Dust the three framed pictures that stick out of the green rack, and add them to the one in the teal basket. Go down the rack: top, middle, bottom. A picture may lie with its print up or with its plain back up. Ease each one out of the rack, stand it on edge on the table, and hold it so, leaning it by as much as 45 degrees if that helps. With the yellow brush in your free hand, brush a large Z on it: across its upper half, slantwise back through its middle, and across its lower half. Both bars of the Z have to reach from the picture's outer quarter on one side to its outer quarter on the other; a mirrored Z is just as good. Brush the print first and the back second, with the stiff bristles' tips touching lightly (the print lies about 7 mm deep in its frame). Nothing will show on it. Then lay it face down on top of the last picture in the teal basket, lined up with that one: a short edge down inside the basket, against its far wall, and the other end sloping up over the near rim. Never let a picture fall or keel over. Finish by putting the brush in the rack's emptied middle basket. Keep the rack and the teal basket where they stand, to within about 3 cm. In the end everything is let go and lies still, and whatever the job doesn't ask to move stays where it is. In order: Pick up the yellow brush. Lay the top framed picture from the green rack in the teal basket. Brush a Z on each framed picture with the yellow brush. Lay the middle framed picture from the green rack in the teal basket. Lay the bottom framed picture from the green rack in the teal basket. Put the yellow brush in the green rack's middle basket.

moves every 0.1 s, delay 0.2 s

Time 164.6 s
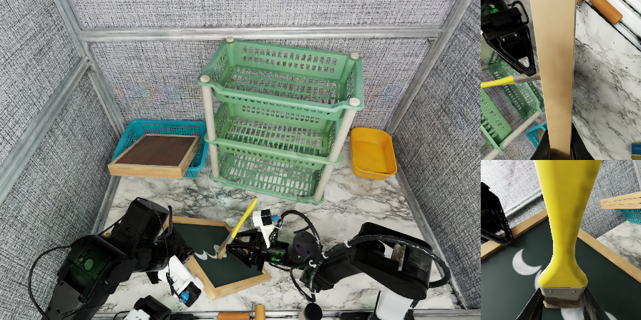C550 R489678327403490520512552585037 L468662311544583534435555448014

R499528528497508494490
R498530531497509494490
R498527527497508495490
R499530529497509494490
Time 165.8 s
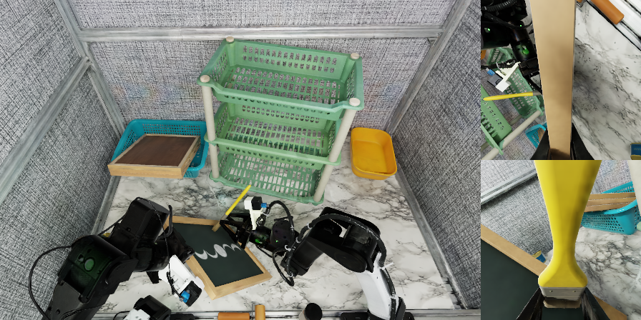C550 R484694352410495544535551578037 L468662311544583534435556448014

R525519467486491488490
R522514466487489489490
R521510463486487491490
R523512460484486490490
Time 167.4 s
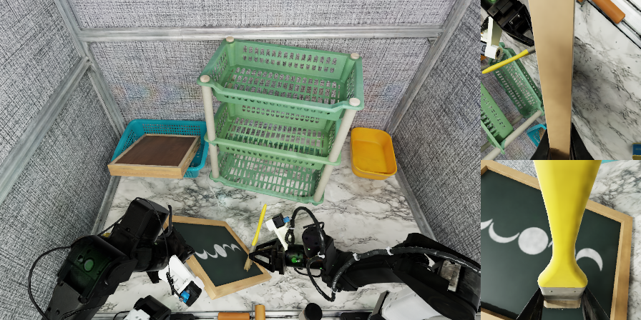C550 R507696324405529516532569565037 L468662311544583535435556449014

R517504494494495496490 L500495500500500499490
R516501497495496497490 L500493500
R514498497497496498490 L500492500501500499490
R511497497497496499490 L500492499
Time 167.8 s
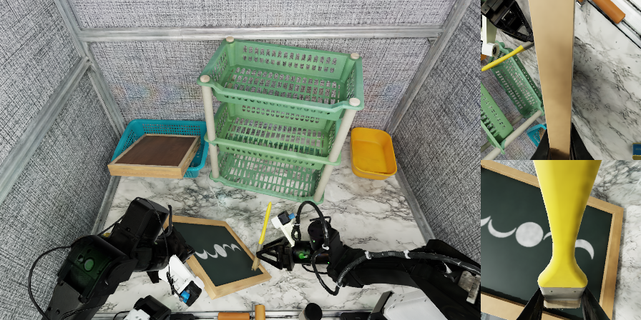C550 R512696326406532514533570563037 L468662312544583535435556449014

R509495497498496499490 L500492498
R508494498498496500490 L499492498501500499490
R508493498499496500490 L499492498
R508494498498497500490 L499494498
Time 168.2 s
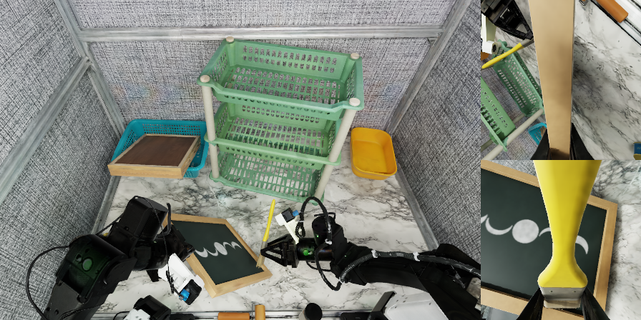C550 R515695328407533513534570563037 L468660312545582536436558450014

R506496495498497500490 L499495498
R504497494498497500490 L499496498
R504498494498497500490 L499496498
R503498494499497500490 L500496498
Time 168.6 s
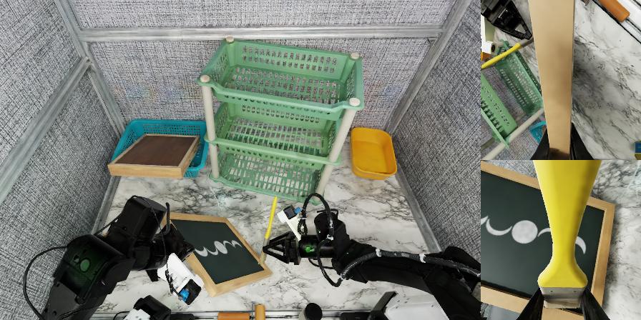C550 R516694328407533513534570563037 L468660312545581536436558450014

R503497495499497501490 L500496498
R503496495499497501490 L500497499
R502497496
R501499496
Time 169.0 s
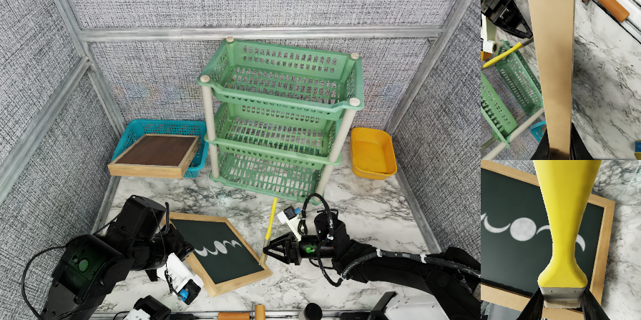C550 R516694328406533511533571563037 L468659312545581537436558450014

R501501498
hold
hold
hold
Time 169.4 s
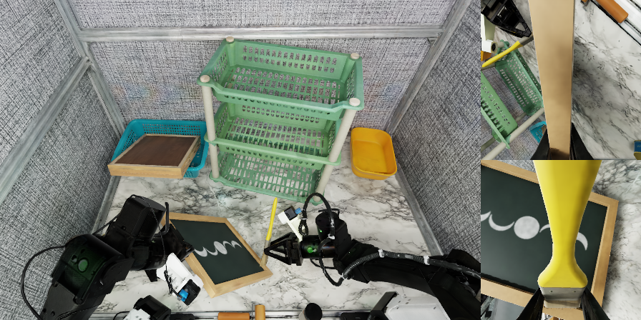C550 R517694327406533509531571563037 L468659311545582536436558450014

hold
R507492501500499500490
R515484502500497500490
R523473502501495500490
R527469498500493500490
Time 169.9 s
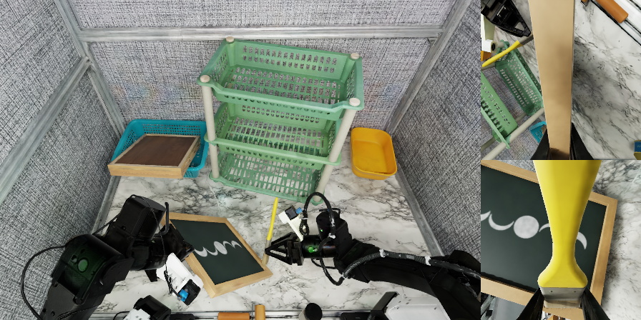C550 R519692328406533510532571563037 L468659311545582536436558450014

R519484492498493498490
R520489487495492497490
R522490485493492497490
R521487488494493498490
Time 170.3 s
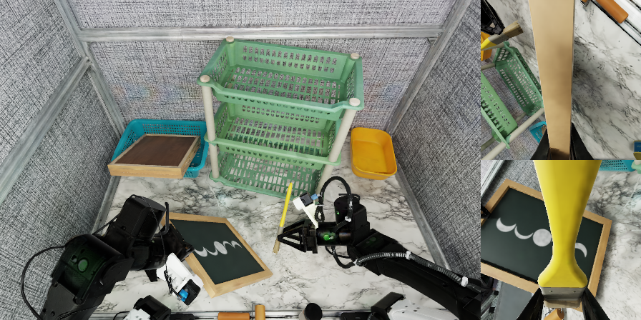C550 R527680330405531508528569567037 L468659311545582536436558449014

R522479486496494500490 L503494499501500499490
R523478482495493501490 L507489497
R521484483495494501490 L507488498
R521479481495494502490 L509483497502498500490
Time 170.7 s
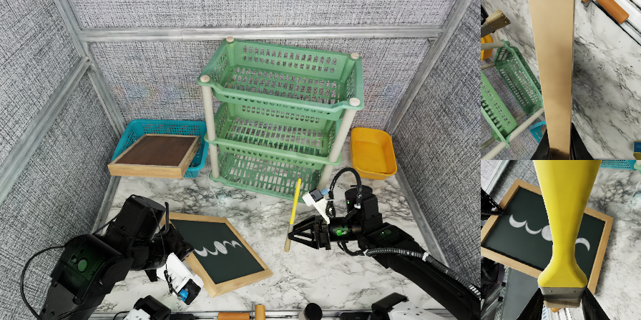C550 R533673329405531506526569567037 L469657311547581536436559450014

R522477478494494503490 L509480497503496500490
R524470477494495504490 L512472497501489495490
R523466473495496506490 L513466499499481489490
R519468470494496507490 L508465504498474484490
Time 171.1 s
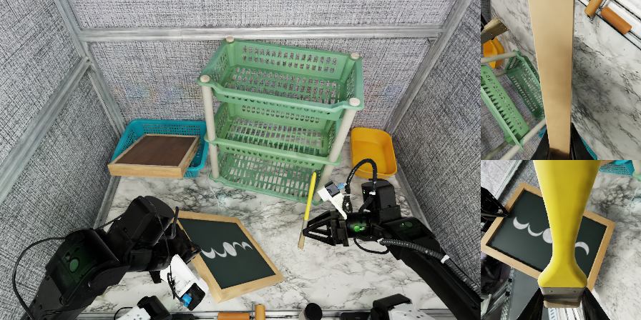C550 R541663328404529506525568569037 L475650307552579533436562455014

R516471469492496507490 L505466507498471481490
R512474471492497507490 L499478511487460477490
R509476474491498508490 L496486515477450474490
R504486478491498507490 L495491516468443470490
